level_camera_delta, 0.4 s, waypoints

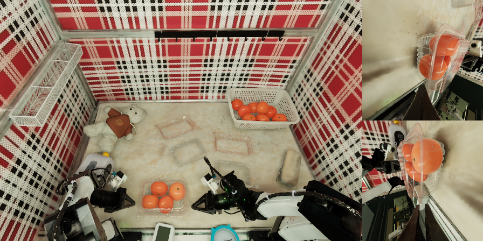R 56 816 231, -90 43 -6, 43 90 2, 12. L -198 822 245, 69 72 6, 72 -69 7, 0. Camera 890, 0 77 64, 100 0 0

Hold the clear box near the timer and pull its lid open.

R497500501500500499499 L500500502501499500500
